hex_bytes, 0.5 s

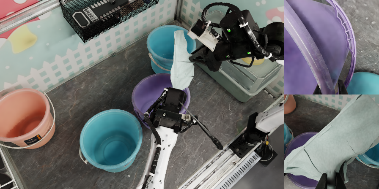R 169 587 499, -67 66 34, 45 0 89, 9. L 70 787 369, -4 88 47, 1 47 -88, 13. Camera 962, 0 86 52, 100 0 0

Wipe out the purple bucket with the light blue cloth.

7C56E8A748E878B736FFF83B87F88F80A82D833FFF
